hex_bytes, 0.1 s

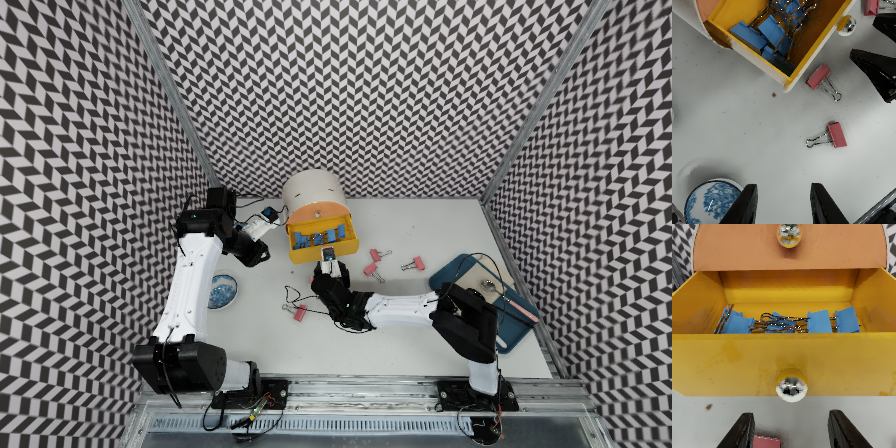R -35 735 435, -20 32 93, 98 -1 21, 46. L -208 624 402, 28 91 32, 75 0 -66, 32. Camera 880, -1 78 63, 100 1 0

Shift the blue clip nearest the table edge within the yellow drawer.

8008008008008008008157FA8007F7800800800A7E
